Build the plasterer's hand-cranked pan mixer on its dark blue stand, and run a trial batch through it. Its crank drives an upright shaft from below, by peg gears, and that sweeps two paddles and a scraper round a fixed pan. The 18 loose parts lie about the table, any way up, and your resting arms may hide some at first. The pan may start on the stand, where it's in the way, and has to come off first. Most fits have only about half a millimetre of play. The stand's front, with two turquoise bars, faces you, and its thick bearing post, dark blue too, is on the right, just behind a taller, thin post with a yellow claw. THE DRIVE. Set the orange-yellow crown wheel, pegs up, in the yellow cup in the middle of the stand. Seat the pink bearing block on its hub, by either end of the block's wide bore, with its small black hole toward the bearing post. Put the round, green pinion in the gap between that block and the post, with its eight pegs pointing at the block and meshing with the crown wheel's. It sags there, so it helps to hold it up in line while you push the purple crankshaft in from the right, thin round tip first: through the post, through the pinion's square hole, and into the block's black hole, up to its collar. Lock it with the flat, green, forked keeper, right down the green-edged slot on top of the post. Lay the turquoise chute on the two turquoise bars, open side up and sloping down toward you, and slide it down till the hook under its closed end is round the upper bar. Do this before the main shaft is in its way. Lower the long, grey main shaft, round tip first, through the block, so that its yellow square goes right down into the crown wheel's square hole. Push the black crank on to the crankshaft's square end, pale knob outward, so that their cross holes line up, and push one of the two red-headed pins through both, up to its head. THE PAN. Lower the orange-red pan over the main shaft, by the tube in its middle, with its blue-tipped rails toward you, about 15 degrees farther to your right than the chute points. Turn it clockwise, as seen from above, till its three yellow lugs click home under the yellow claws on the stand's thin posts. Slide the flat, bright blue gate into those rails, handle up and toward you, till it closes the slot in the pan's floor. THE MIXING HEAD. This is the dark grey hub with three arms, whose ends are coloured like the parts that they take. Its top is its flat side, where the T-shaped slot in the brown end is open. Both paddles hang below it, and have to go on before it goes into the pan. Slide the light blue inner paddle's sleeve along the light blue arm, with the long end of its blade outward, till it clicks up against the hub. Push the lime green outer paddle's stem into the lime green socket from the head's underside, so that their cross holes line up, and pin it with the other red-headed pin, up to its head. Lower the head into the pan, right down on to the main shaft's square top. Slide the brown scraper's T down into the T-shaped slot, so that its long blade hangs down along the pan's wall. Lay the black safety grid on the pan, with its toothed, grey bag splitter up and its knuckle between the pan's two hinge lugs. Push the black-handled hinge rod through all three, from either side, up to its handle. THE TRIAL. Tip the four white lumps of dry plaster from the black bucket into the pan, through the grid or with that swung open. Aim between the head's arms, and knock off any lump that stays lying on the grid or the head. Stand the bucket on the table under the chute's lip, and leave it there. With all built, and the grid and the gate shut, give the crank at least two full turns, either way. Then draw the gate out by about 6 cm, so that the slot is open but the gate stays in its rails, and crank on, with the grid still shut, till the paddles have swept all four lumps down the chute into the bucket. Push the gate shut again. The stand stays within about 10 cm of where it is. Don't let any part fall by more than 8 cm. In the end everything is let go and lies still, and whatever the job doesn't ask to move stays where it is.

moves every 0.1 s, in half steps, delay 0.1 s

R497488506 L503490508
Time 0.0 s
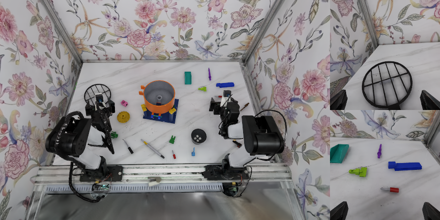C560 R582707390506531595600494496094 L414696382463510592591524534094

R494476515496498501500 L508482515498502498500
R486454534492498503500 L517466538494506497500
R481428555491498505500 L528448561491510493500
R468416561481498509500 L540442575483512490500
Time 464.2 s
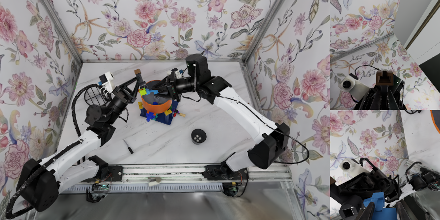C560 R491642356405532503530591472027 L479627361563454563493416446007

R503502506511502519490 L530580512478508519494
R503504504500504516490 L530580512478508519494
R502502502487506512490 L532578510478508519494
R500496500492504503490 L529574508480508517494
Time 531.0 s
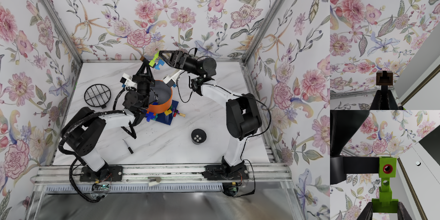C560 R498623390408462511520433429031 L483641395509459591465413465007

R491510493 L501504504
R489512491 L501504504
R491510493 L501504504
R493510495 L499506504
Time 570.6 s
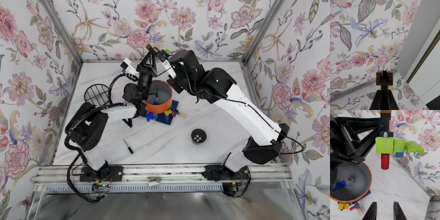C560 R513631371476556580570453554021 L489629399524444580487417446007

hold
R518512502498506500500
R535522503496512503500
R559542520493526507500
R574554539492536513500
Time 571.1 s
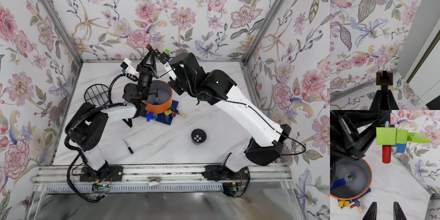C560 R516634370478557579571454553021 L489629399524444580487417446007

R591572563492548517500
R596584572492554519500
R598586572495556523500
R600582570497558525500
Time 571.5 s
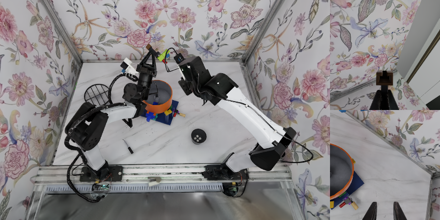C560 R531648378495562579584460536021 L489629399524444580487417446007

R605578561499556526500
R608576556501556526500
R613578546503556526500 L514500512497498510494
R612580540505554524500 L526502527495496521494
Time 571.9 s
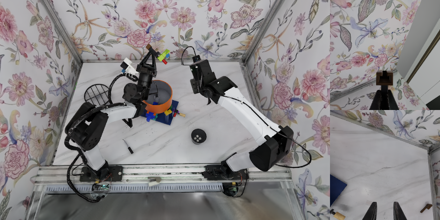C560 R549664387514565575595469509021 L489629399524445580487417446007

R615582529505554524500 L549504550490492544494
R616582523507554523500 L570508569488490562494
R617582513507554523500 L588524585483490583494
R618582505509552521500 L595546592479490598494
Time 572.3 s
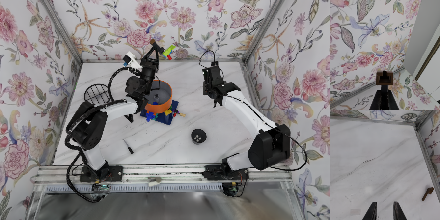C560 R569680390529567568596478481021 L495626404529450581502415447007

R616584495509552521500 L590564589476492606494
R616588489509552519500 L583572582476496610494
R612590479509550519500 L573578567478502612494
R609594473509550519500 L564582556479508614494
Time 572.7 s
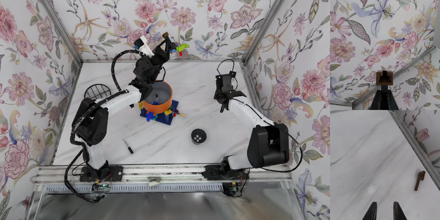C560 R588694387543569559587486453021 L507628416543472586542422454007

R600596467506546517500 L552588540481514614494
R592594466506544517500 L544590525480520612494
R573580470508534515500 L529596506480526610494
R559572476508528513500 L521596493480532608494
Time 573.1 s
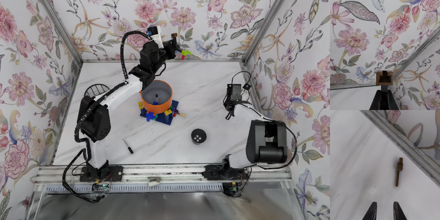C560 R606709380553571547572493431021 L514635422554502584573448454007

R539556489505516509500 L507598473479540604494
R528548498503510508500 L495598458479544602494
R515532504503504506500 L481600436477552598494
R506522503501500506500 L473596421476558594494
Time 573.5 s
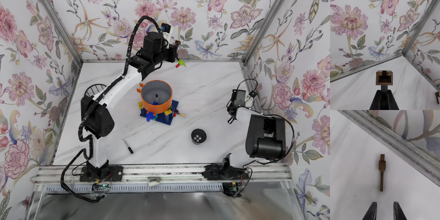C560 R613716377556571544564497423021 L516643419559534573580482443007

R500518502499498506500 L461594400473564588494
R500518500497498506500 L450594384469570583494
R499520496495498505500 L443590370465572573494
R501520494493498505500 L438586363462572566494
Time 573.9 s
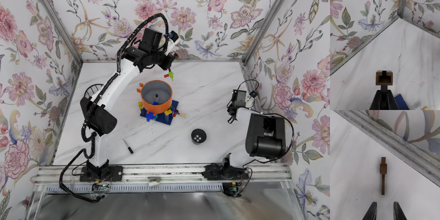C560 R613716378555570546564500423021 L512651407558563552563507422007

R499518494493498505500 L440582369462562551494
R499514494494498503500 L446576380463554541494
R497508496 L457566407469538528494
R497506496 L466552426474526520494
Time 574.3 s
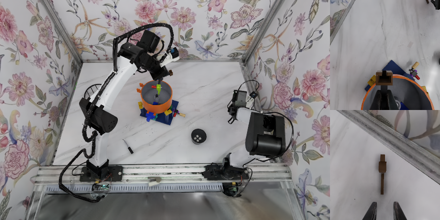C560 R613718378554571545564500423021 L505661391551581527537508407007

R499504496 L475528447483514510494
R499504496 L481498462490508503494
R499502496 L486480470494506499494
L486476472496504497494
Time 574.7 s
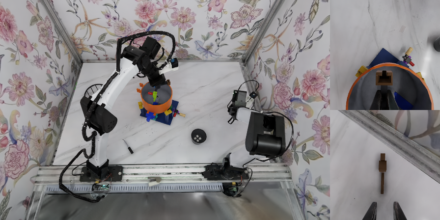C560 R613719378554572545564500423021 L502668387547587517529503404007

L486478474496502497494
L487478476
L489484477
L494496483494502501494
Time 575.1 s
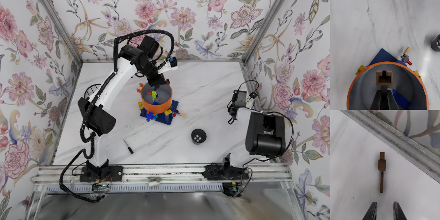C560 R613719377554572544564499423021 L501665385548586517529503404007

L497508490494502503494
L500512498
L503510504
L503508506
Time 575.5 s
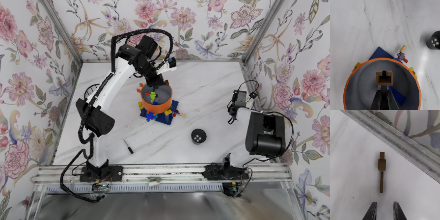C560 R613719377553572544564499423021 L500664383548586515528501404007

L503508506
L503508506
L503506506
L503506506
L503506506
L503504506
L503500504
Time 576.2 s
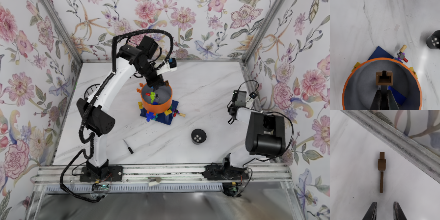C560 R613719377553572544564499423021 L501666383548587514528500404007

L500496502
L500494502
L500494502
L500494502
hold
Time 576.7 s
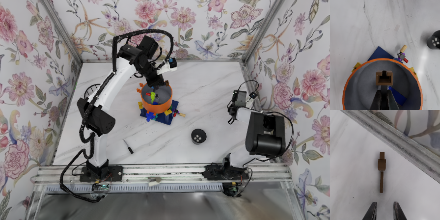C560 R613719377553572544564499423021 L501665383548587515528501404007

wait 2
L500506502
L500512502502498500494
L499518504
L498520502504498499494
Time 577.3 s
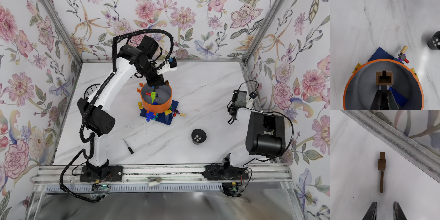C560 R613719377553572544564499423021 L501667384548587514528501404007

L496508501506498497494
L496498501509498495494
L496490501511498494494
L494488501511498494494
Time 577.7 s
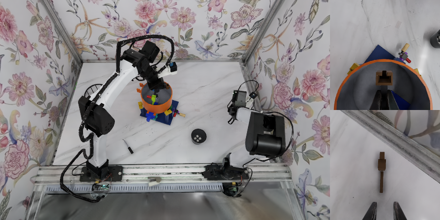C560 R613719377553572544564499423021 L501673384547587513528499404007

L494490501509498495494
L494496499508498497494
L494498499508498497494
L496498497508498497494
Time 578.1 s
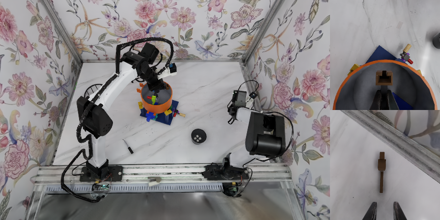C560 R613719377554572544564499423021 L501675385548587514528501404007

L496498497508498497494
L496496497508498497494
L496496497508498497494
L496496497508498497494
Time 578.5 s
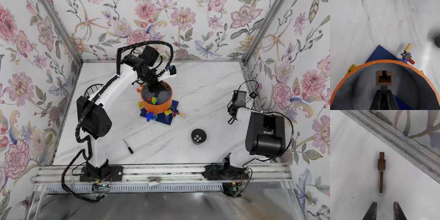C560 R613719377554572544564499423021 L501678385548587515528501404007

L496496497506498497494
L496496497506498497494
L496496497506498497494
L493494495506498497494
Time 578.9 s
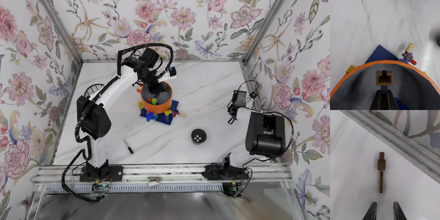C560 R613719377554572544564499423021 L501680385548586515528501404007

L493490493
L493490493
L493492493
L493492493
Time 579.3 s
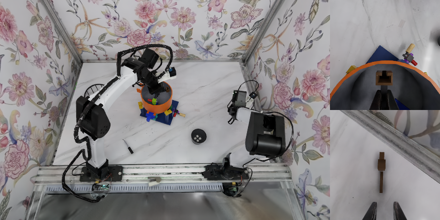C560 R613719377554572544564499423021 L501680385549586516528502404007

L493492493
L493492495
L496492499
L498492500
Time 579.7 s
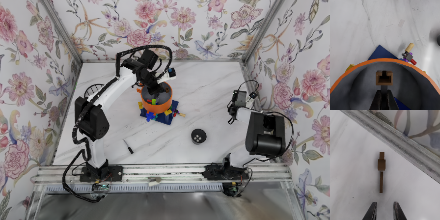C560 R613719377554572544564499423021 L501680384549586516528502404007

L498494500
hold
hold
hold
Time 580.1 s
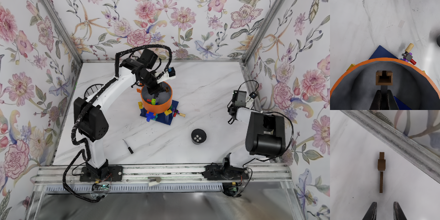C560 R613719377554572544564499423021 L501679384549585517528503404007

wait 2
L502506500
L506512497500502502494
L506516497
L506516497
L504516499
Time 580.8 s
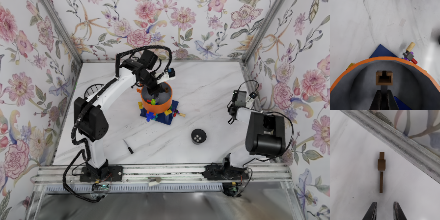C560 R613719377554572544564499423021 L500681384549586517529503404007

L504516499
L504520499
L504520499
L504518499
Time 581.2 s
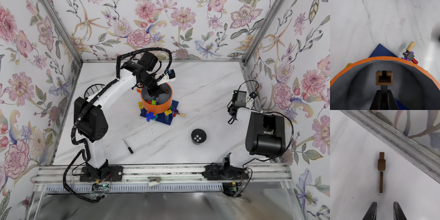C560 R613719377554572544564499423021 L501682384549586517529503404007

L506516499
L506516499
L506516499
L504516499
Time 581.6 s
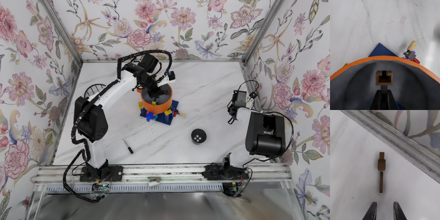C560 R613719377554572544564499423021 L501685384549586517529503404007

L504520499
L504520499
L504520499
L504522499
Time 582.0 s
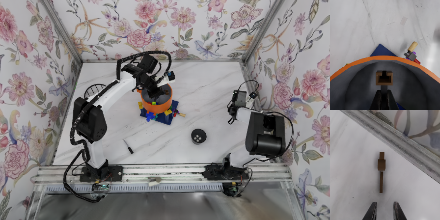C560 R613719377554572544564499423021 L501685384549585519529504404007

L504522497
L504522497
L504522497
L504520499
L502520500
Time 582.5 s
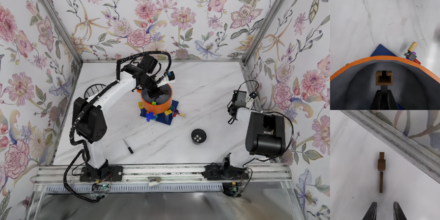C560 R613719377554572544564499423021 L501685384550585519529504404007

L502520500499500504514
L502520500499500504512
L500518500499500504509
L500512498
L500508498
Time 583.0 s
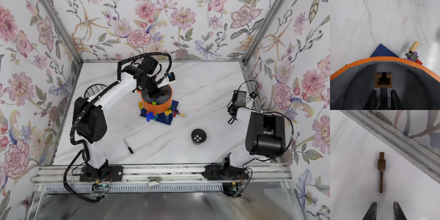C560 R613719377554572544564499423021 L501687384549585520529505404019

L498506498
L488490498
L477476495
L470462490
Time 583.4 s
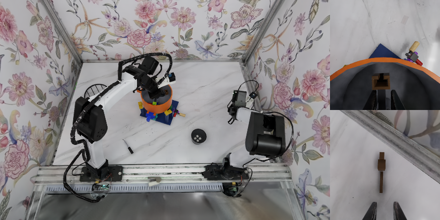C560 R613719377554572544564499423021 L501687384549585519529505404019

L464446487
L455436482
L451430478
L444424475
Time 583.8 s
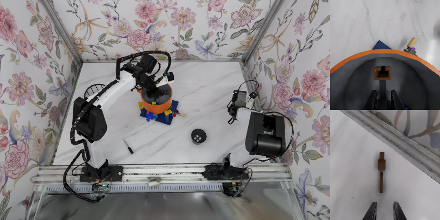C560 R613719377554572544564499423021 L499685383548586517528504404019

L436420474
L438422474
L448422477505500495500
L471430480507502493500
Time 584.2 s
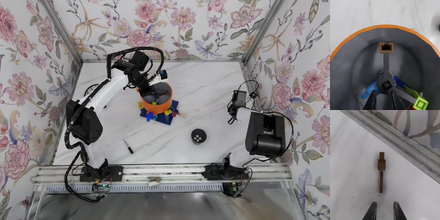C560 R613719377554572544564499423021 L490680381545588516529502404019

L486438484507504493500
L496446486507504491500
L498448488507502491500
L501450490507502491500
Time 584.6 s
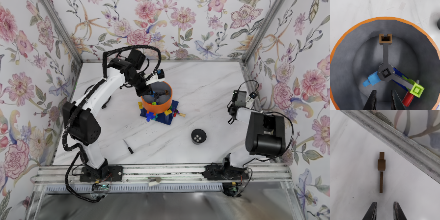C560 R613719377554572544564499423021 L487678380544588515529502404019

L501450492507502491500
L501454494507502491500
L501466494505500491500
L501484494
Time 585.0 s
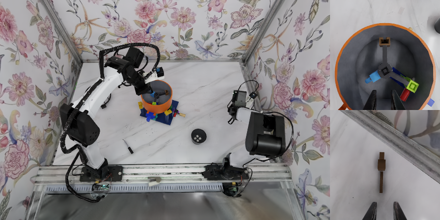C560 R613719377554572544564499423021 L487673380547587518528504404019

hold
L502508500
L500510502
L500510502
